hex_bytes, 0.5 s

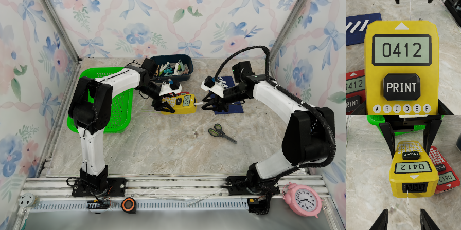R 143 665 477, -77 63 9, 18 7 98, 38. L 13 719 513, 77 61 -15, -17 -4 -99, 71. Camera 842, 1 84 53, 100 -1 0

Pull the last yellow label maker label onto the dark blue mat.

7FB8218137E37FB7F8AE080C8017F87FD80A80E59E
